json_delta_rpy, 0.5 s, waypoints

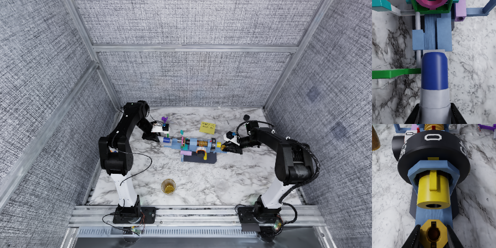R 322 -166 108, 7 82 -57, 100 -8 0, 28. L 356 210 153, -4 -44 -90, -99 11 -1, 33. Camera -132 55 878, 63 0 -78, 0 -100 0

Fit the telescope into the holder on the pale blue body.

{"right": {"position": {"x": 0.0, "y": -0.1, "z": 0.0}, "rotation": {"roll": 0.0, "pitch": -0.1, "yaw": 0.1}, "grip": 0.15}, "left": {"position": {"x": 0.5, "y": -0.9, "z": -1.1}, "rotation": {"roll": -0.1, "pitch": 0.2, "yaw": 0.1}, "grip": 0.50}}
